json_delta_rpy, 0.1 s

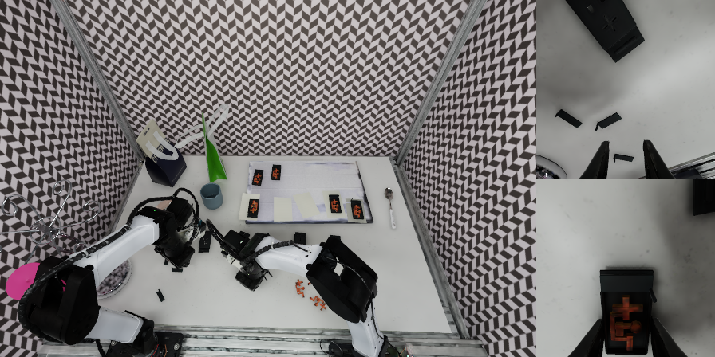R 200 22 14, 6 10 -99, 86 -50 0, 38. L 223 244 69, -1 1 -100, -53 -85 0, 32. Camera -102 -61 881, 64 5 -77, 6 -100 -2

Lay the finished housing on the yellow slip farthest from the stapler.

{"right": {"position": {"x": 0.1, "y": 0.1, "z": 4.1}, "grip": 0.38}}
